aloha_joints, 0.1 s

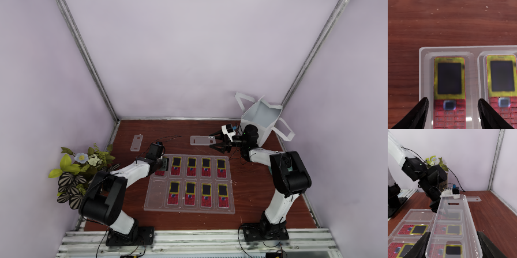R joints 11 104 54 51 -78 2, 364 -73 232, 3 100 -1, 100 -4 -2, 54. L joints -18 89 44 -13 -4 -12, 344 200 53, 52 -10 -85, -11 -99 4, 63. Camera -127 56 903, 65 -5 -76, -4 -100 3
[-0.320, 1.559, 0.773, -0.228, -0.076, -0.209, 0.67, 0.184, 1.816, 0.949, 0.893, -1.363, 0.039, 0.58]

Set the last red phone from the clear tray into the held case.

[-0.324, 1.570, 0.771, -0.205, -0.107, -0.214, 0.67, 0.184, 1.816, 0.949, 0.893, -1.363, 0.039, 0.14]
